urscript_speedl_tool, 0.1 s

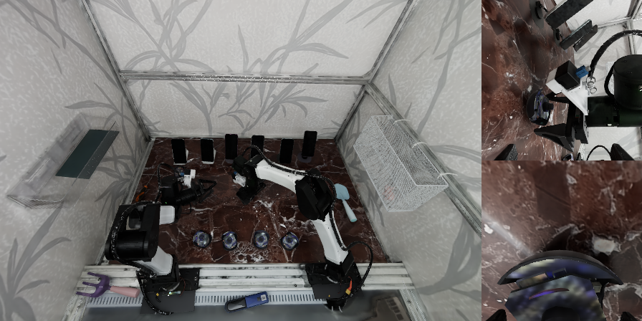R 66 826 450, -1 100 0, 70 0 71, 84. L -106 734 444, 83 22 52, 29 -95 -6, 72. Camera 854, 2 78 63, 100 -3 0

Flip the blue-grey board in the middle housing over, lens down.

speedl(in_tool([-0.002, -0.002, -0.043, 0.04, 0.35, -0.03]), a=5) # right
rq_move(28) # right
speedl(in_tool([-0.009, 0.004, -0.002, -0.03, -0.02, -0.01]), a=5) # left
rq_move(61) # left
